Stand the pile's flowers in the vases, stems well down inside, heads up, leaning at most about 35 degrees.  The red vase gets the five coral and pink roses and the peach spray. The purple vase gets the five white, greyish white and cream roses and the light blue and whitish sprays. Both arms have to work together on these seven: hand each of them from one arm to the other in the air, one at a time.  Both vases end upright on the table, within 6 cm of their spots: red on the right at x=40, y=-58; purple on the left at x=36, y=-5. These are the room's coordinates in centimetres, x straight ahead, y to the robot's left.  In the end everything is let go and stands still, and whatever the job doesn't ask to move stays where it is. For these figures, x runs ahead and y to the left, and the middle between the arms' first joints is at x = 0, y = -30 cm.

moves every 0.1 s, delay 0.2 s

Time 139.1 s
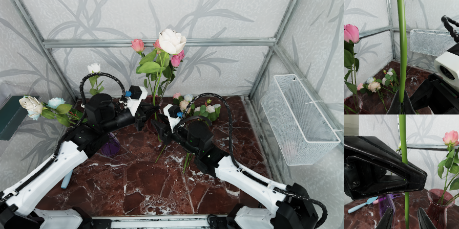C551 R483634352423498564563506577035 L488620354586509550550503413003

L500504499
R506503494 L500504499
R514505488 L500504499
R526510483498501499505 L497503500499499501498
R536518480496502497505 L494501501499498501498
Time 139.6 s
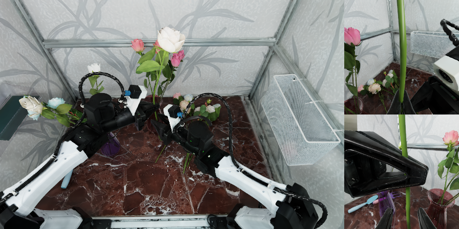C551 R483634352423498564563506577035 L488620354586509550550503413003

R534522483495502497500 L492500501499497501498
R531532501489505493500 L485496502499494501498
R525540516484508491500 L478490503499491501498
R518541519483507491500 L477488503499490500498
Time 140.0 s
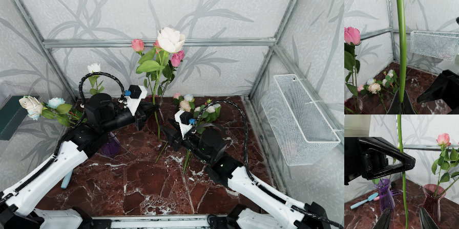C551 R493634346424497565565506576039 L488620354586510550550502413003

R515540523482508490500 L469480504500487500498
R515534527481509491500 L463476506500484500498
R514525524485508493500 L465479506500485500498
R516526524485508493500 L462479506500483500498
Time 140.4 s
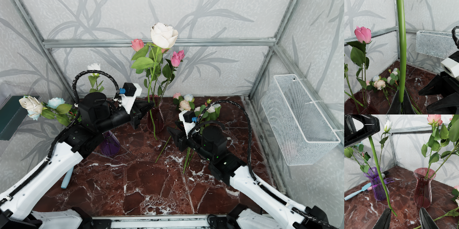C551 R499646352431517570572512568039 L481617356580510559559502419003

R516527523485508493500 L461482507499482501498
R516526525485509492500 L459482508498480501497
R516528525484509492500 L455480509499479501498
R518529524484510492500 L454479508498479501498
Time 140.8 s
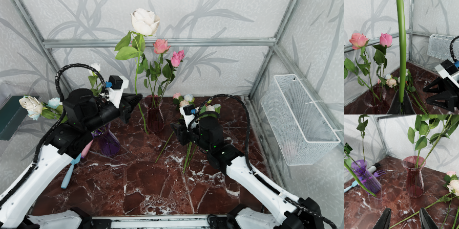C551 R503652360438531572578515561039 L471610359570509571571502430003

R519528524485510492500 L454481507498479501498
R520530526483511491500 L454481507498479501498
R521531528482512491500 L454484507497479502498
R519528524485511492500 L460488506497481502498
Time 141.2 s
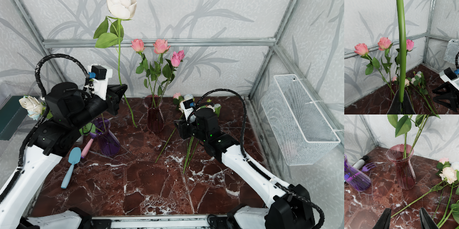C551 R506659368447546571584517552039 L458602362555508583583503444003

R521531523484511491500 L463489506497483502498
R523533524482511490500 L465494508496483502498
R520527522485510492500 L471499508496486502498
R522530522484511491500 L474500507496487502498
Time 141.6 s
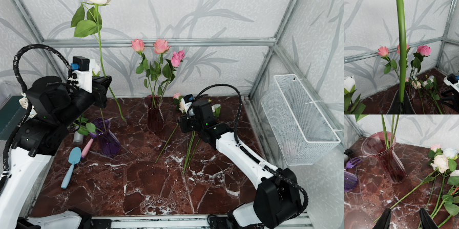C551 R510666377458560568590516541039 L447594363541508591591503459003

R523533521482511490500 L476500506496488501498
R520527520484510492500 L479500505497490501498
R523531521483511491500 L482500504497491501498
R525535519481512490500 L485502503497493501498
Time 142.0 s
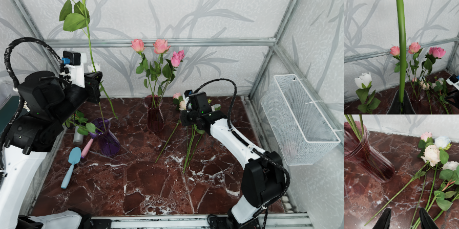C551 R514672385468571563594515532039 L442592365532509594595503468003

R522529517484510491500 L488501503498494501498
R524533516483511490500 L490503502498495501498
R524532512482510490500 L493504501498497501498
R522529514483510491500 L494504501498497501498
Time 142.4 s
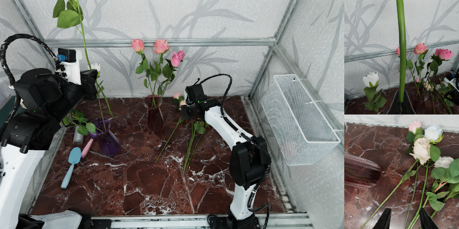C551 R518679393478581555597511522039 L439591366527509596596503473003

R520525506486508493500 L495504501498498501498
R520524500487507493500 L495503501
R518521499488507493500 L496503501
R516519504489507494500 L497502501
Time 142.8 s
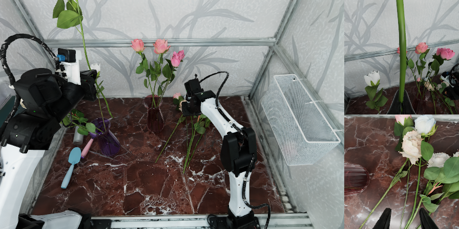C551 R521684399487588547599507514039 L438592366526510596596503474003

R516520503490506494500
R517521500489506494500
R515518497491505495500
R514515498492505496500
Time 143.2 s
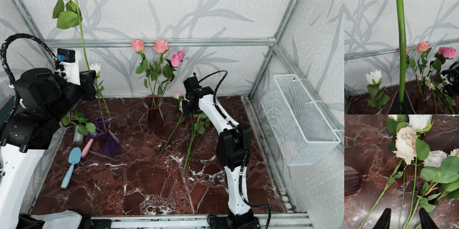C551 R523687402493591541599504509039 L437592366525512596597503475003

R514516498492504496500
R514516501492504495500
R514517500492504495500
R514516497492504496500
